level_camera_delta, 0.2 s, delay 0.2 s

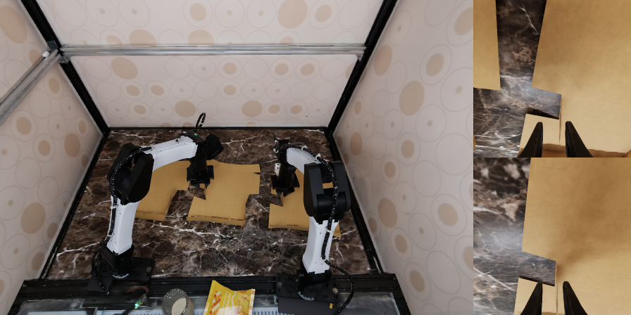R 193 850 491, 0 100 -10, 100 1 10, 23. L -127 836 517, 0 100 -7, 99 1 12, 23. Camera 887, 1 78 62, 100 -1 0

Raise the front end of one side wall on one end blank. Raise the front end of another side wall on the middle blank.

R492460483509502501553 L494475482503504501553
